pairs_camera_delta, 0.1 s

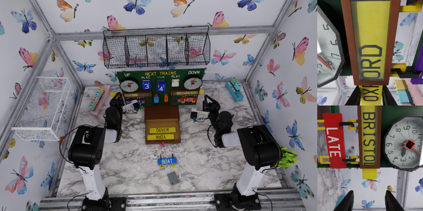R 252 -30 955, -26 -79 55, -1 -57 -82, 48. L -216 -53 982, -2 -82 58, 2 58 82, 29. Camera 945, -2 -57 -82

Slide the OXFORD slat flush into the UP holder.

R: position x=+0 y=+0 z=+0 grip=+1 | L: position x=-4 y=+1 z=+0 rotation rx=+0.2 ry=-0.5 rz=-1.0 grip=-11
